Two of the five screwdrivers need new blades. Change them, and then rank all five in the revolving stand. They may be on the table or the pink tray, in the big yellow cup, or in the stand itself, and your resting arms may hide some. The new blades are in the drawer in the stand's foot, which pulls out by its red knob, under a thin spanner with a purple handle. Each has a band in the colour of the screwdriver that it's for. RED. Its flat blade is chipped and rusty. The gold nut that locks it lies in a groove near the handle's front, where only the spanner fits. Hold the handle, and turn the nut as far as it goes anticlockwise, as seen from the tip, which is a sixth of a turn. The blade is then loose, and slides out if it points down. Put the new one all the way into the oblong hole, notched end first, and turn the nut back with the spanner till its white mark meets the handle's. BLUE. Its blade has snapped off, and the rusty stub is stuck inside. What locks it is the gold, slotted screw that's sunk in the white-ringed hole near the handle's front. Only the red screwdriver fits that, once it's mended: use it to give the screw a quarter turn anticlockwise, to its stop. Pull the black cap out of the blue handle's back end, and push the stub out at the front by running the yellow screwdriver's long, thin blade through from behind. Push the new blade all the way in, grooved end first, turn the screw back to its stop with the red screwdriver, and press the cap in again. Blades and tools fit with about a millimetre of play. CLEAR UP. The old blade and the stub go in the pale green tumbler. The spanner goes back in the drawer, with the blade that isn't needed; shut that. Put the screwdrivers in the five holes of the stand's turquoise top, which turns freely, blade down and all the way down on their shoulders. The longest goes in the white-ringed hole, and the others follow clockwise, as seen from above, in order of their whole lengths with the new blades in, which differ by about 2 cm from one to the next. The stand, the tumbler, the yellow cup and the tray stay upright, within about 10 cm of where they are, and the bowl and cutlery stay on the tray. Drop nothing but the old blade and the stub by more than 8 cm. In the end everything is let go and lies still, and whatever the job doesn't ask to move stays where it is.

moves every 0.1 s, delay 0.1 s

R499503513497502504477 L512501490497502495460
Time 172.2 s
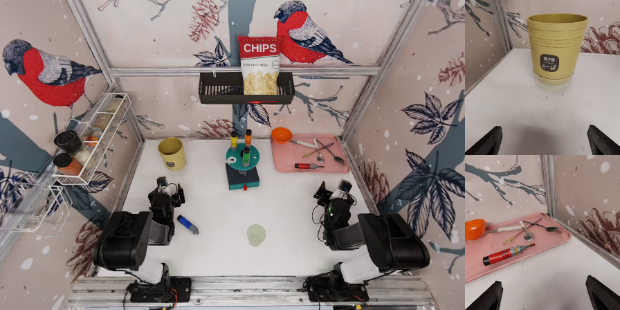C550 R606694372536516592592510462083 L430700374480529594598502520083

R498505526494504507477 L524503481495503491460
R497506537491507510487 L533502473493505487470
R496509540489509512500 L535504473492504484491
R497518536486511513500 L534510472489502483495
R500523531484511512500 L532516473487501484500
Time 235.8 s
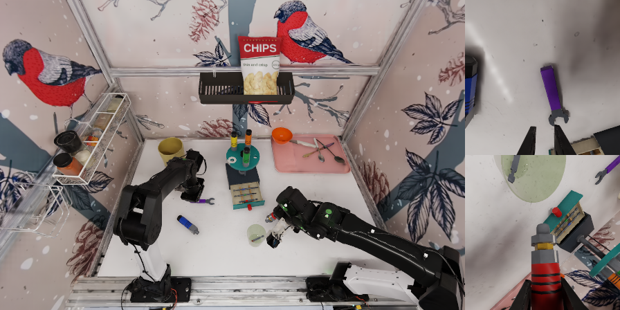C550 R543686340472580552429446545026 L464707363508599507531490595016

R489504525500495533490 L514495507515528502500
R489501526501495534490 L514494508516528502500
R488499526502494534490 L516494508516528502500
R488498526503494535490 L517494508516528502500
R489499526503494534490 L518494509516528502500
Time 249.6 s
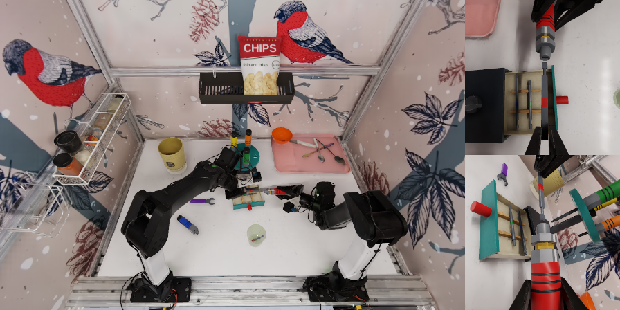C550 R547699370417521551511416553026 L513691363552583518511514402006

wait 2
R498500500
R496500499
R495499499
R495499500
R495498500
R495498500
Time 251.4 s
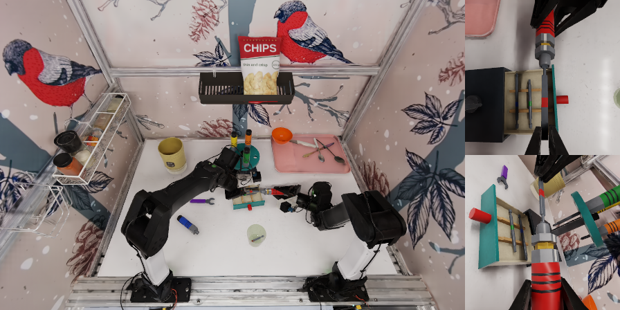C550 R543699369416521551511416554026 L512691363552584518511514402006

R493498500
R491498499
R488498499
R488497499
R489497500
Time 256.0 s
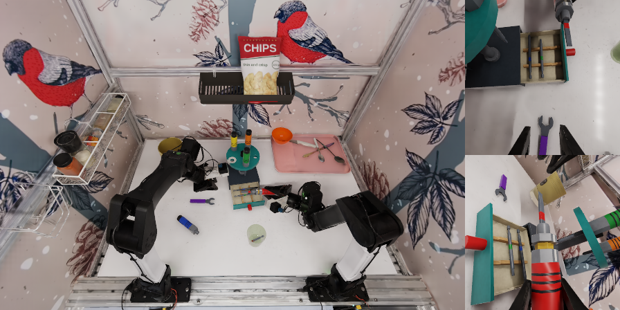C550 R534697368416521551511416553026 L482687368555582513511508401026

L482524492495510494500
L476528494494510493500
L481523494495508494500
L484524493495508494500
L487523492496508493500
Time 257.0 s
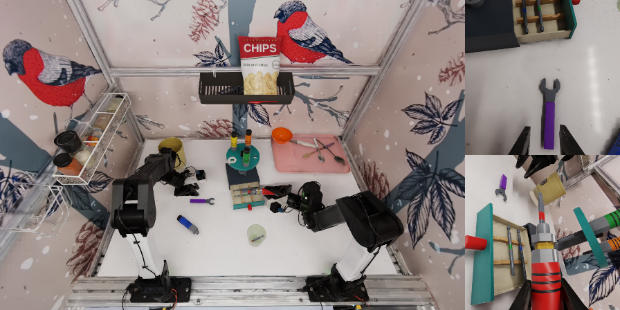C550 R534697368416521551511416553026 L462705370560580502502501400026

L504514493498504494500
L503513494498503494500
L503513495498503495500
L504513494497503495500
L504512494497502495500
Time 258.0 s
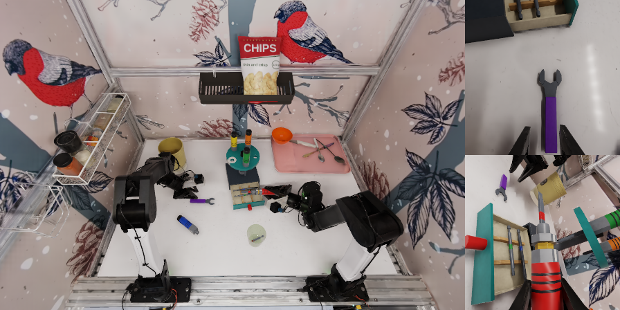C550 R534697368416521551511416553026 L461710370560580501500501400026

L506505493497501495500
L506504493497501495500
L506503493497501495500
L504501496498501497500
L502500497
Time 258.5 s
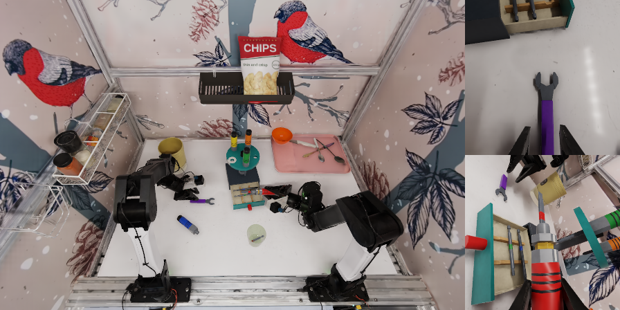C550 R534697368416521551511416553026 L462712369563578499499500400026

L501499498
L500499498
hold
hold
hold
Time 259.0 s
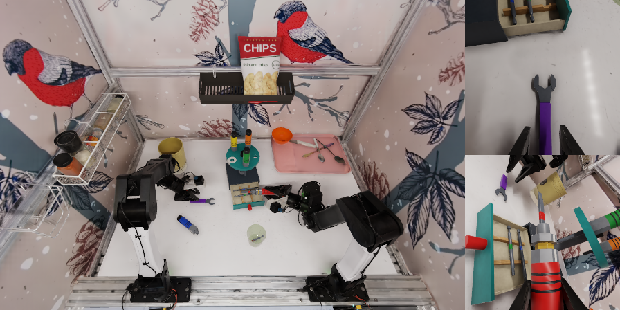C550 R534697368416521551511416553026 L462712368564577498498499400026

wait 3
L498507501
L497513500
L497514500
L498515500
L498513502
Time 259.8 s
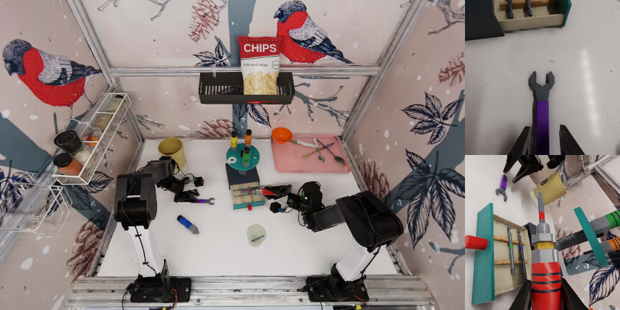C550 R534697368416521550511416553026 L462715368564577497499497400026

L499513503
L499511502
L499510502
L499510502
L499512502
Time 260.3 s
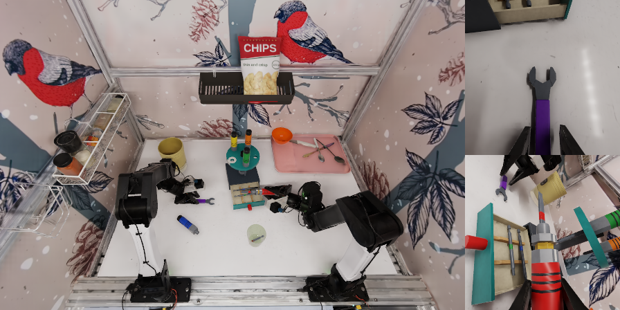C550 R534697368416521550511416553026 L461718368564577497499497400026

L499511501
L499508501
L499505502
L499503502
L499503501
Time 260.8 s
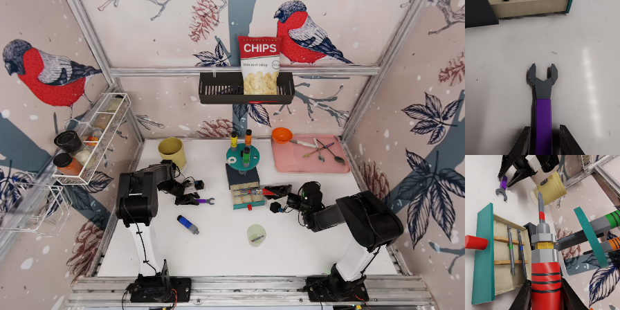C550 R534697368416521550511416553026 L461720368564577497499498400026

L500503501
L500502500
hold
hold
L500501500500500501473
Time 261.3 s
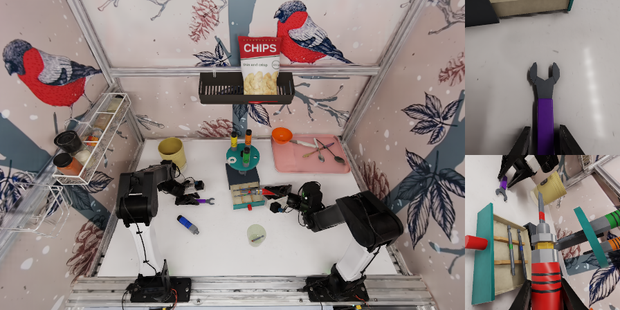C550 R534697368416521550511416553026 L461720368564577498498499400026

L500500500500500501473
L500500500500500501485
L500500499500499501485
L499500499500499501485
hold
hold
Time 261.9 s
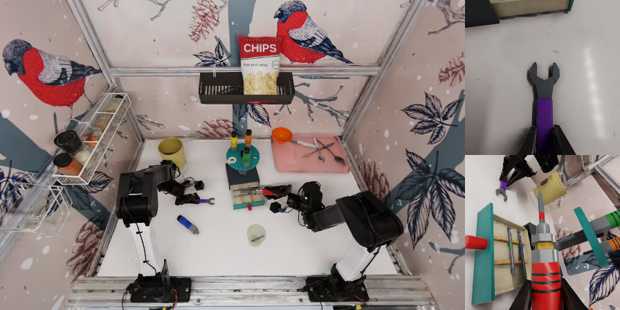C550 R534697368416521550511416553026 L461720368564576498499499400015

hold
hold
hold
hold
hold
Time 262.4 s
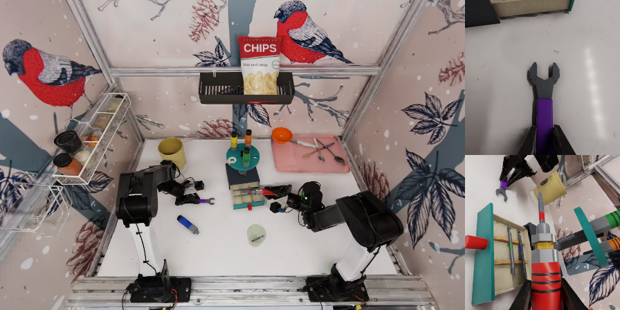C550 R534697368416521550511416553026 L461720368564576499499499400015

R495489496499506504490 L499486499
R490478492498513508490 L500471499
R487470490498518511490 L504459493497497499490
R486459492501520513490 L510447492495493496490
R494461501503520512490 L512450493496492495490
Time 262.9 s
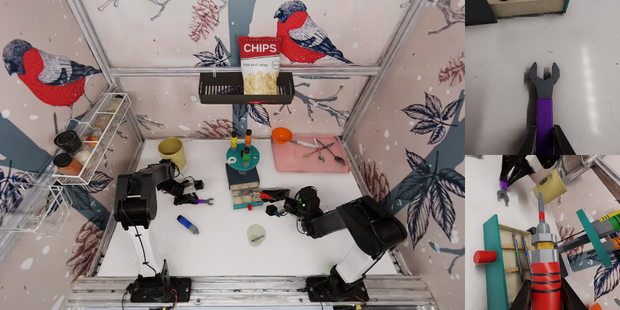C550 R529694362420520556519419556026 L461714366562578498502495400015

R497466503501522513490 L517452489493489493490
R498469501500524513490 L521454484489486491490
R498472500501520512490 L521460485490487491490
R498471499501522514490 L523459481488486489490
R499472500501524515490 L526458479486484488490
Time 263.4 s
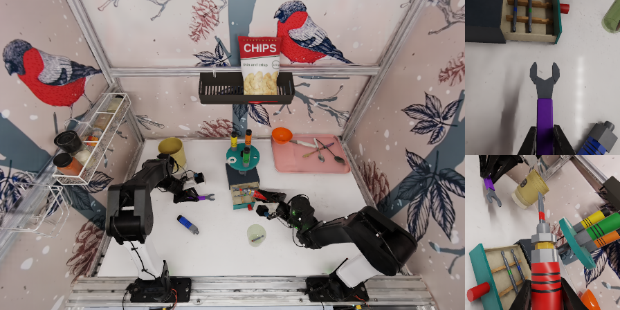C550 R525688360431515571537423552026 L464701361563578500517486402015

R500475500501521513490 L523464483488487489490
R501472499502522515490 L524462482487486488490
R501470500502525517490 L526460481485484487490
R497469496502527519490 L528458476482482486490
R494470495502528521490 L530455475481482485490
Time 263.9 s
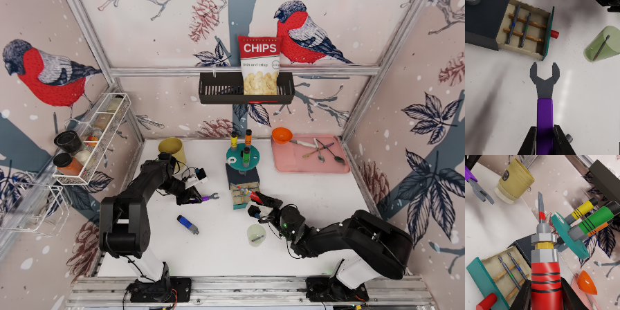C550 R520686355445511583553428545026 L470691353567574500533469411015

R496475498501531521490 L530457475480481485490
R499480498501532521490 L530460476478482485490
R500484496500532521490 L530464476477482485490
R501486494500532522490 L529465478477483485490
R505486497501525519490 L528467479477484486490
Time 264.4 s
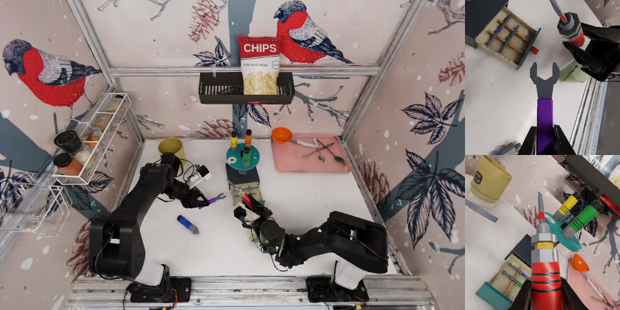C550 R513684352470506595573437527026 L479680343574568498548446431015

R509486500501517515490 L527469481478485486490
R512487502502512511490 L522474487483489488490
R508487501502508509490 L521477491485490488490
R505488501502505508490 L520478495487492489490
R503489500502504507490 L521479496489493489490
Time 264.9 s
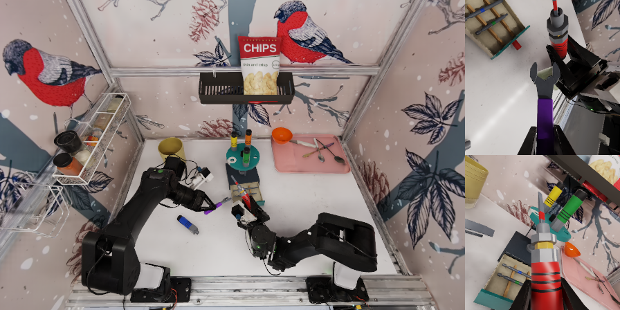C550 R515683352482504598580442517026 L484676337577563495554430453015

R501490500501502506490 L518480498493495489490
R499493500501501504490 L516482502497497490490
R498495499 L515483505500499491490
R498497499 L516484507502501492490
R499499499 L516484508503502492490
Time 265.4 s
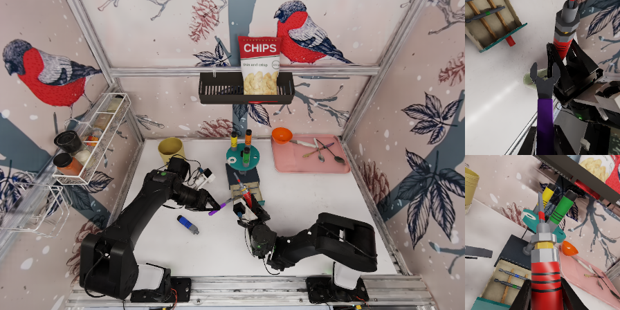C550 R516681352485501599583447513026 L488675336579560494555424465015

R499499499 L516485510503502492490
L513485510504502492490
L512485509504502492490
L510484508504502492490
L510484507504502493490
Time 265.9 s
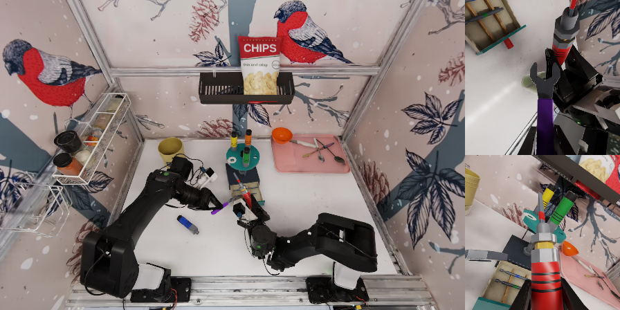C550 R515681352485501599584447513026 L490675337580560495555424467015

L510484506504503493490
L509484506504503493490
L508486505504503493490
L506489503504502495490
L503494501502501497490
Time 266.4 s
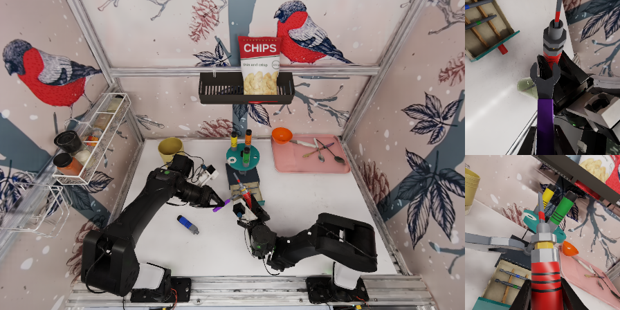C550 R515681352485501599584447513026 L492672338583556495551422464015

L501497500
L500498500
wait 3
R498502498499500500490
R496503496498499501490
R496503497
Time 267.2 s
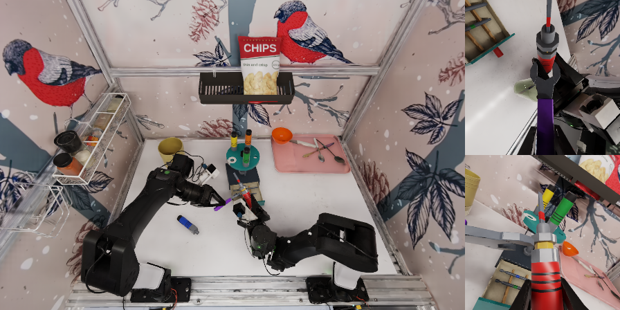C550 R515681351484502599583446514026 L492671338584555494549421463015

R495501497
R494500497
R495499497
R498500498
hold
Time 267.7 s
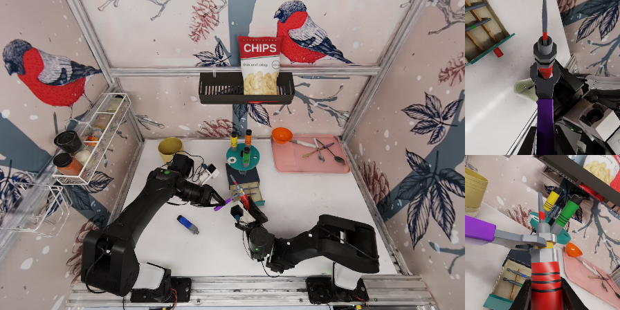C550 R512681349482502598583447517026 L492671338584555494549421463015

R502501501
R502501501
R501501501
hold
hold
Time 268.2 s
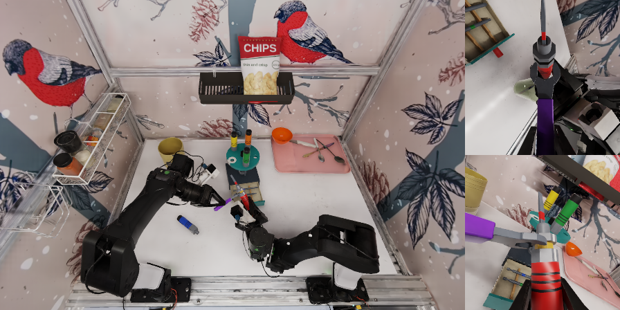C550 R513681349483502599584448516026 L492671338584555495549421463015

hold
R500502500
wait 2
R498501498
R497500497
R496500496
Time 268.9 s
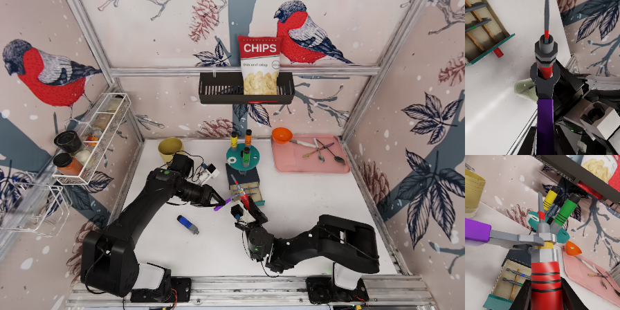C550 R513680349484502599584448515026 L492671338583555495549421463015

R496500496
R496501496
R496501496
R497502498
R497502498
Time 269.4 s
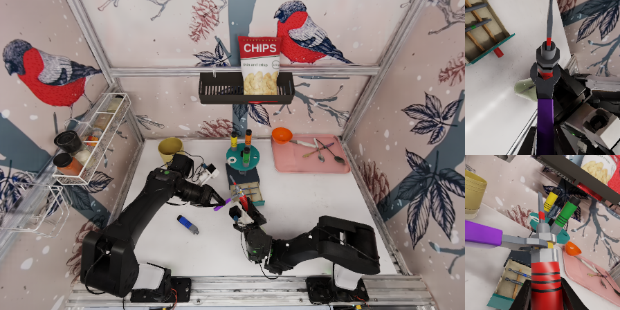C550 R512680348485502599584448514026 L492671338583555495550421463015

R497502499
R497502499
R497502499
R497502499
R497502499
R497502499
R498501499
hold
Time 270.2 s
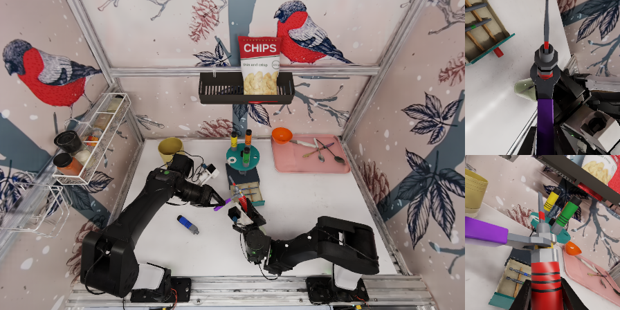C550 R511680347484503599584448515026 L492671338583555495550421463015

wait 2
R499500499
R496500498
R494500496
R493499494
R496499496
R497499496
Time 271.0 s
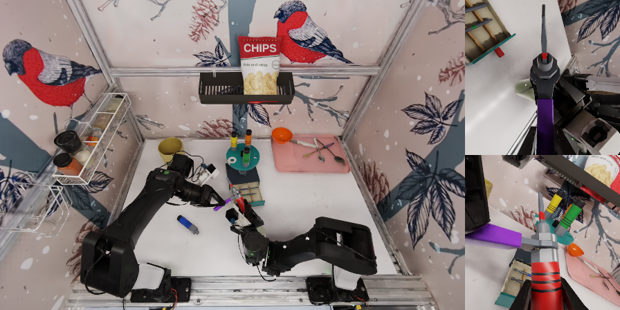C550 R508680346482502598584448517026 L492671338583555495550422463015

R497500496
R498500497
R499500497
R499500498
R499500498
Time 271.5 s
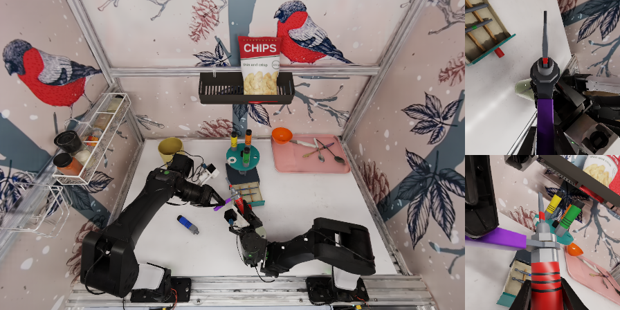C550 R508680345484502599584448515026 L492671338583555495550422463015

R498500498
R498500498
R498500498
R499500498
hold
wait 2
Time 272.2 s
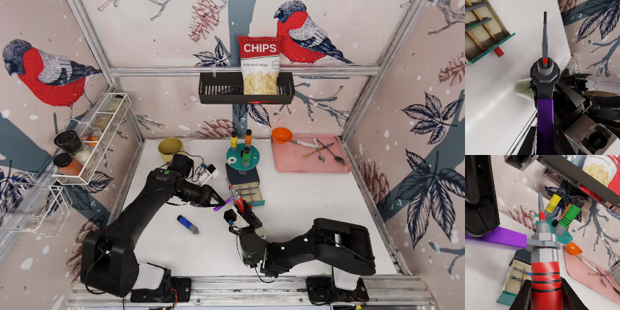C550 R508680345485502599584448514026 L492671338583555495550421463015

hold
R499499500497495505490 L499501502502501498490
R500500501493491510490 L498501503503502497490
R499499501490487513490 L498502503504503496490
R498500500488484516490 L498502502504504495490
R497501500488482517490 L498504502504504496490
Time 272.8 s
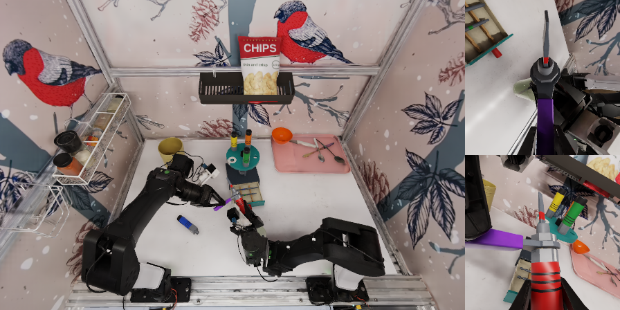C550 R508679345477507597587457523026 L492671339585552494546420461015

R497503499487482518490 L497506502505505496490
R496503498487481519490 L497506501505505496490
R496502497487481519490 L497505500505505495490
R496502497487481519490 L497505500505505495490
R496501496486481519490 L497505499505505495490
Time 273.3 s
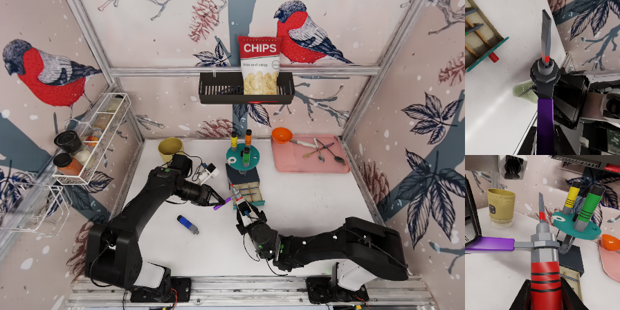C550 R508680346457514589587481545026 L492672340587549491541420456015

R496501495486481519490 L497505499505505495490
R496500495486481519490 L497504498505505495490
R497500494487481519490 L497505498505505495490
R497500494487480519490 L497504498505505495490
R496499493487480519490 L498503498506506494490
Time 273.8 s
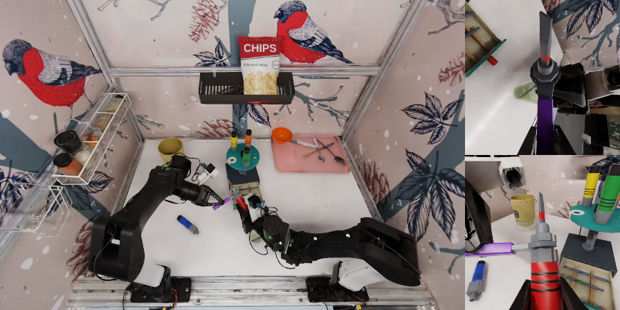C550 R507680345440517578580504560026 L491673340588546490536419453015

R496497492487480520490 L498502498506506494490
R497496492491485516490 L499500498506505494490
R498494492494489512490 L500498497505504495490
R499494494500497504490 L501496496504502497490
R500495494504501499490 L502496495503501498490
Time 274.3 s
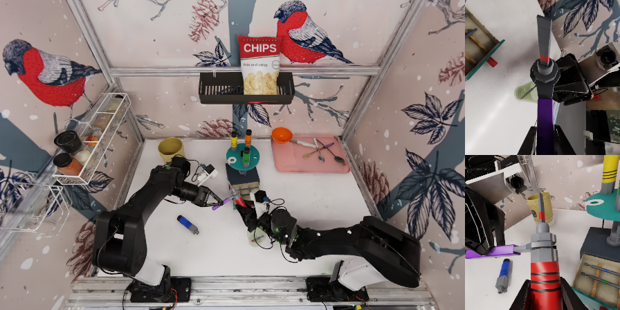C550 R506681345427516567568523569026 L491675341589543488532419451015

R500495495507505495490 L502495495502501499490
R501495496509508491490 L501495496502499500490
R501495497508506492490 L501495497
R500494498506502495490 L500495498
R500495499504500497490 L500496499
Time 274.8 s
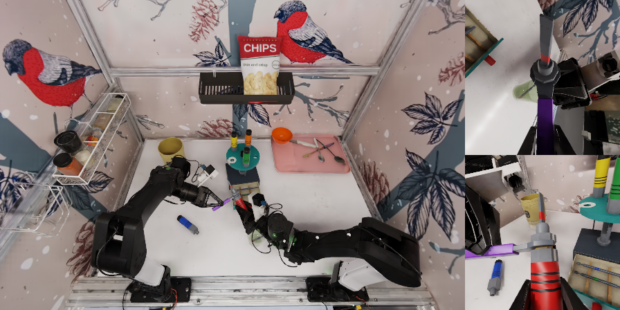C550 R506681344434516573575515564026 L491674340589543488533419452015

R500496498503499498490 L500497499
R500496498503498498490 L496498497
R500497498502498498490 L493498495
R500498498 L489499493
L488501490
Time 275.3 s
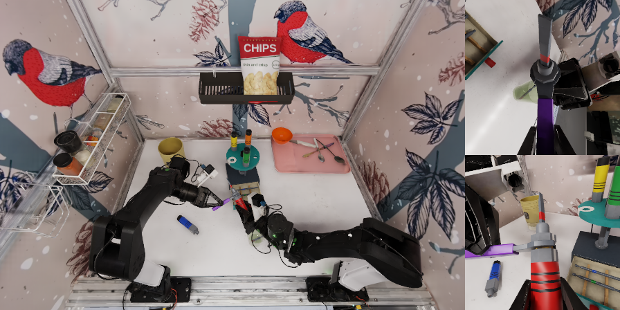C550 R506680344434515573575513565026 L491674339589543489532421449015

L488502490
R502500502 L488501491
R504499504 L488500492
R504499505500503501490 L487500491
R505500505500503501490 L487501490
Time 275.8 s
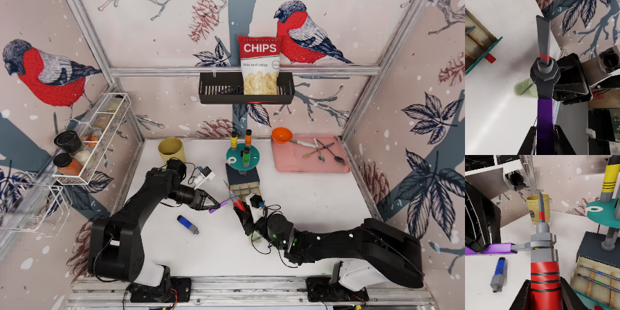C550 R505680342431516570572512568026 L488674337589543489532421447015

R504501504500503501490 L488501491
R504501504500503501490 L490501493
R503501503 L493501495
R503502502 L494501495497500501490
R501502501 L495501495497500501490
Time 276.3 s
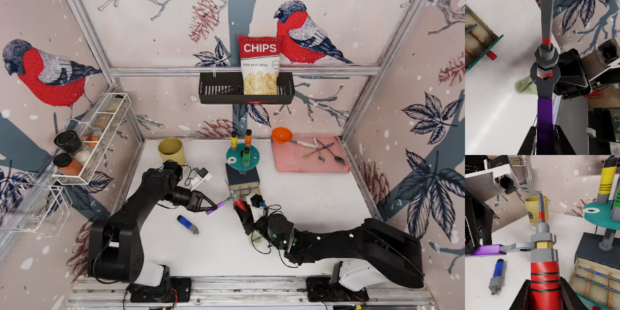C550 R506679343432515572574512567026 L486674336590543489531421447015

R500502500 L496501495497500501490
R500502499 L497500496497500501490
R500502499 L498500497
L499500498
hold
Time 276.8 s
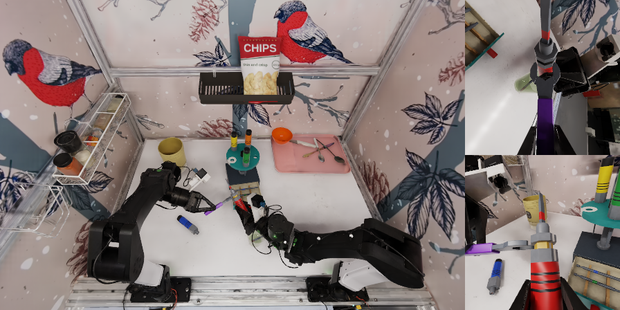C550 R506680343433516572574512566026 L485674335590543489532421448015

hold
hold
hold
hold
hold
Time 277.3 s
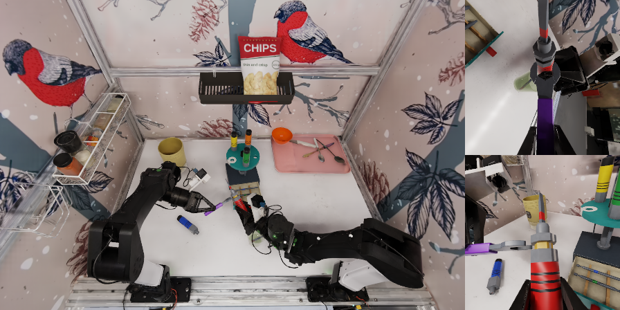C550 R506680343433515572574512566026 L484674335589544489532421448015

hold
hold
hold
hold
hold
